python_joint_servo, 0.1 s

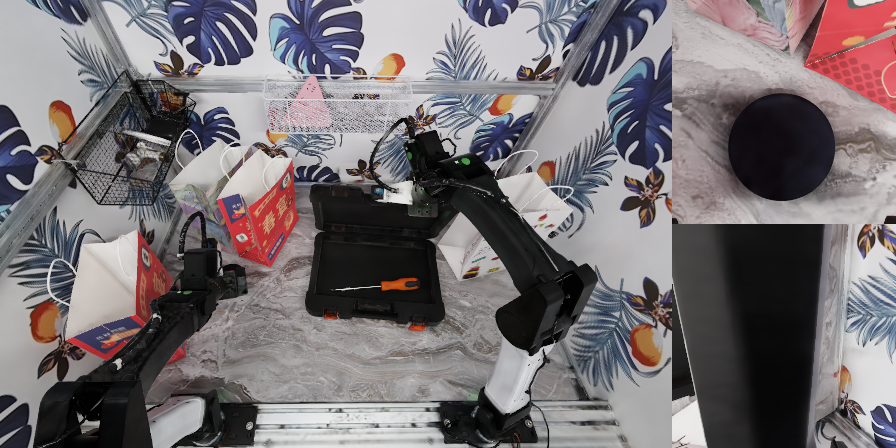R joints 23 109 116 -66 15 -67, 446 -167 256, 55 -5 -83, 83 -6 55, 43. L joints 0 69 33 -13 -5 -7, 315 325 88, 64 10 -77, 17 -99 1, 93. Camera -73 44 808, 63 -2 -78, -1 -100 2
right.servo_j([0.402, 1.904, 2.025, -1.151, 0.266, -1.176])
right.gripper.move(0.043)
left.servo_j([0.004, 1.209, 0.571, -0.233, -0.089, -0.127])
left.gripper.move(0.093)

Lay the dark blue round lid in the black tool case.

right.gripper.move(0.039)
left.servo_j([0.003, 1.214, 0.565, -0.215, -0.094, -0.126])
